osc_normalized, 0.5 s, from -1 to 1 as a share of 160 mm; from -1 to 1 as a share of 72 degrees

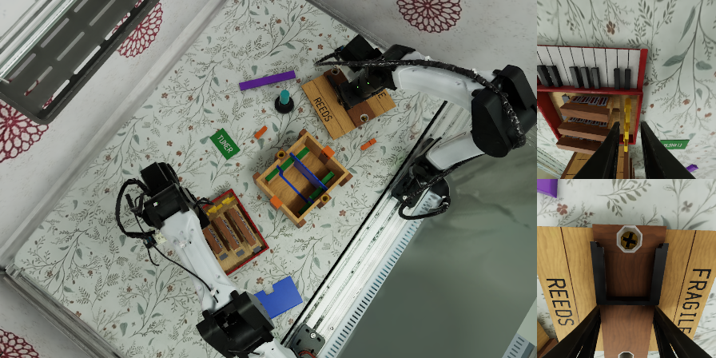R 279 -363 50, 18 -8 -98, -41 -91 0, 62. L 413 153 86, 0 0 -100, 95 -31 0, 27. Camera 219 106 985, 11 -15 -98, -81 -59 0

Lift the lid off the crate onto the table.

[0.000, -0.006, -0.029, 0.000, -0.002, 0.000, -0.04, 0.000, 0.000, 0.000, 0.000, 0.000, 0.000, 0.41]
